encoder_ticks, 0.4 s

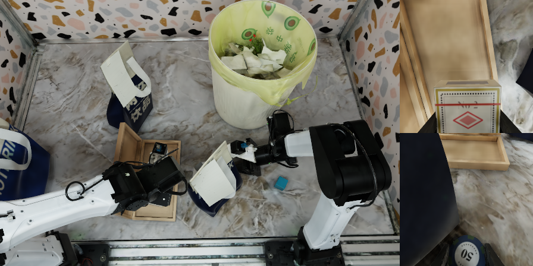R joints 7 110 41 -10 -60 -77, 261 -123 12, -2 87 -49, 100 2 -1, 38. L joints -60 86 51 -43 -13 -46, 176 78 70, 30 -7 -95, -22 -97 0, 55. Camera -21 -40 843, 42 0 -91, -2 -100 -1
2132,3305,2512,1938,1368,1169,38,1361,3023,2625,1557,1896,1530,55

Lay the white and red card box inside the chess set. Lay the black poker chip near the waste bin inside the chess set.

2121,3303,2528,1894,1366,1148,34,1358,3037,2585,1609,1890,1524,44
